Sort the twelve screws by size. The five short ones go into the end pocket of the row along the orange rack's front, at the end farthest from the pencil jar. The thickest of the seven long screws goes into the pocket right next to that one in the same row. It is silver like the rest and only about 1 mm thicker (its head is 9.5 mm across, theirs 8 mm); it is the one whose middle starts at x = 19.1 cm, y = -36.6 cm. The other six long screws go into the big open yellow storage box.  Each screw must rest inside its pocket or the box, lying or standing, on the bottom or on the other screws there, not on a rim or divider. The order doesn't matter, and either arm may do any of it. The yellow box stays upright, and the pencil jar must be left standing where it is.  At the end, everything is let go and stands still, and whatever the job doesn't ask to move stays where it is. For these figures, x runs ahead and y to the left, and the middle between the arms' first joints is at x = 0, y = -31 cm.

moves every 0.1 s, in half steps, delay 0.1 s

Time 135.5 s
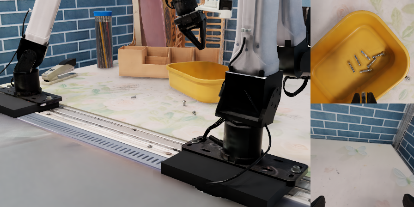C518 R601545464570519568571486431094 L531542508537593498473509404007

L503536596519490523493
L501536595519490523493
L501538595519490523493
L501542595519490523493
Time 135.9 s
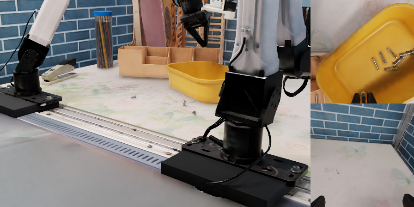C518 R601545464570519568571486431094 L535542522533594507477515404007

L501544595517488522493
L501548595516488524493
L500552592511492522493
L500558592508496518493
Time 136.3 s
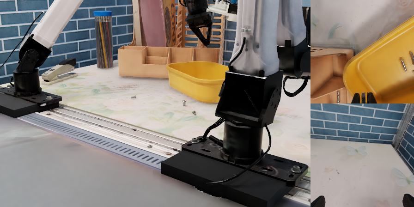C518 R601545464570519568571486431094 L538543535528594517482522404007

L498568587504498517493
L501574584502498516493
L499564556500500515493
L499570540499500514493
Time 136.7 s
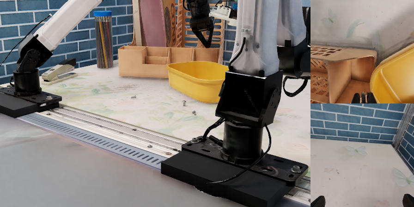C518 R601545464570519568571486431094 L541548549526594520483525405007

L495574528499502514493
L501574530498500510493
L497568523498500510493
L499566523499498508493
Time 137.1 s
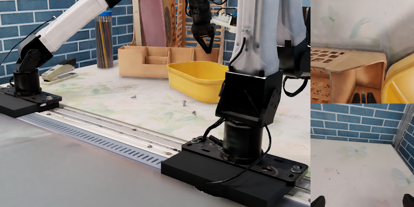C518 R601545464570519568571486431094 L542553553524595519481524405007

L502560518500498506493
L505560515
L503562514500498506493
L499564513500498506493
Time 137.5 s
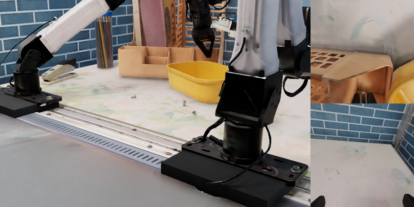C518 R601545464570519568571486431094 L542556554524595520481524405007

L497566512499498508493
L496568511499498508493
L496566511499498508493
L492564510498498510493
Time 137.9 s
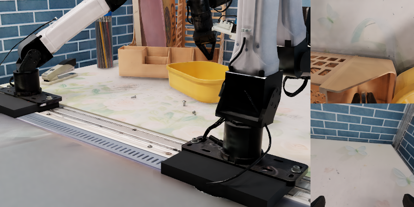C518 R601545464570519568571486431094 L544558555525595520481525405007

L490560509498498510493
L488558508498498510493
L488556508498496510493
L486554507497496512493
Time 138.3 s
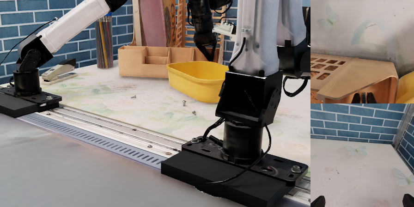C518 R601545464570519568571486431094 L544559555525595520481525405007

L488552508498496510493
L489546506496498509493
L491530505498498506493
L496510505
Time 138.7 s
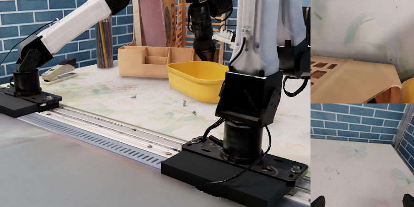C518 R601545464570519568571486431094 L543565556521596519481523405007

hold
hold
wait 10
L501496498500500500514
L500496500500500500509
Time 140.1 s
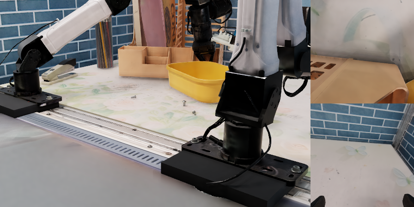C518 R601545464570519568571486431094 L542566556521596519481523404008

L496482499500500500507
L493470497
L485446494
L481424493
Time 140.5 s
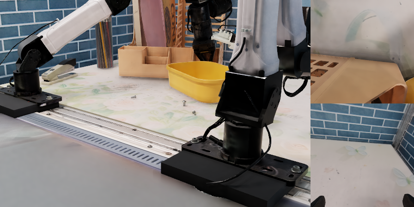C518 R601545464570519568571486431094 L542564556521596519481523404016

L467396487499500502508
L454376480499500502508
L437374469499500502505
L427366462
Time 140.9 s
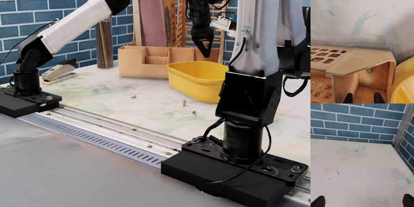C518 R601545464570519568571486431094 L540553555520596519481523404023

L425382457
L431408457
L430454453498494499500
L436482451496490500500
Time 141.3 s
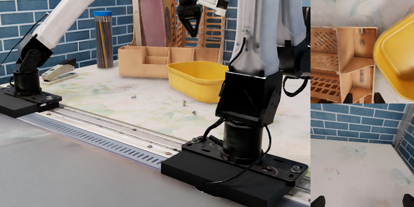C518 R601545464570519568571486431094 L528538549519596518481522404023

L440502444492482499500
L446504442491476496500
L449506439491472494500
L451506440491470494500
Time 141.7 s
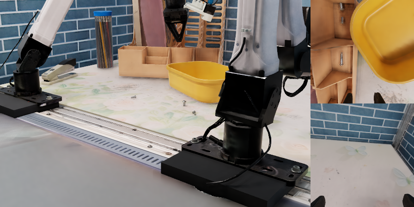C518 R601545464570519568571486431094 L516542541512598515487516402023

L452508438490470494500
L450510435490470494500
L449512433489468496500
L451512429488468497500
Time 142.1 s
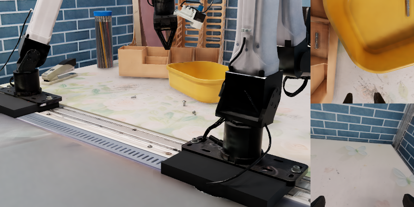C518 R601545464570519568571486431094 L507546532507599512500512401023

L453516428488468497500
L452520427487466499500
L450524426487466499500
L452526427487466499500
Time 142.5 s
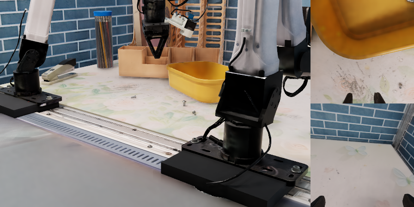C518 R601545464570519568571486431094 L499551522503600509514508401023

L453532428487466499500
L456536431487466501500
L459542434489470500500
L463540440492476499500
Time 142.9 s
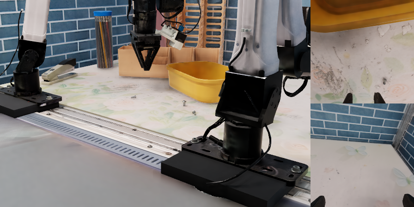C518 R601545464570519568571486431094 L492558512499600504527504404023

L474528453493484495500
L481520460496488494500
L487516467497492492500
L483516467498494493500
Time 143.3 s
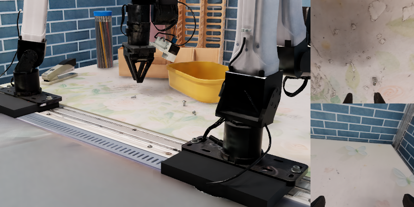C518 R601545464570519568571486431094 L487565506497600502534503406023

L483514472498496495500
L484510476498496495500
L488506480498496495500
L489508485
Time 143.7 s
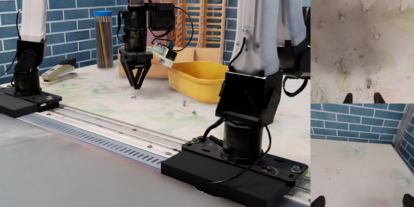C518 R601545464570519568571486431094 L486568503498600502535503406023

L490508487
L491510490
L491512490
L489508489
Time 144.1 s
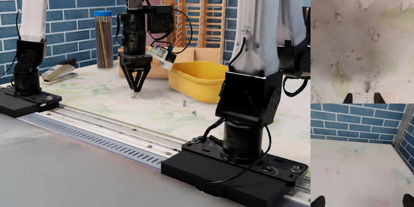C518 R601545464570519568571486431094 L486570502500600502536502407023

L487506489
L487504489
L485504490
L483504489
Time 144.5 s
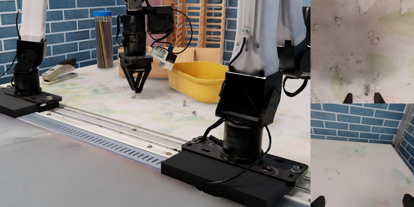C518 R601545464570519568571486431094 L486570502501600503536502407023

L485502490
L494496493
L499492497
L500492500
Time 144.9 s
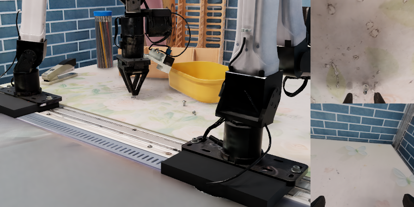C518 R601545464570519568571486431094 L484571501499600501536501407023

L498496499
hold
hold
hold
L498506499
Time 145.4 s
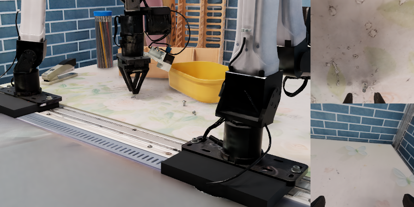C518 R601545464570519568571486431094 L485571501500600501536501407023

L498512499
L499518497
L501522498
L506522500
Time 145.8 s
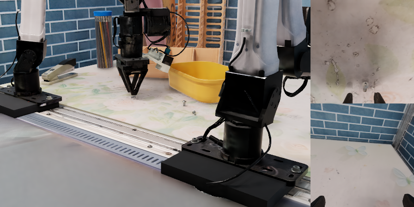C518 R601545464570519568571486431094 L484572501499600501536501407023

L508522501
L508520501
L504520500
L502518501
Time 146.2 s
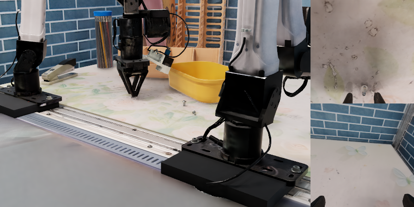C518 R601545464570519568571486431094 L484573501501600501536501407023

L502516501
L502516501
L502516501
L502512501
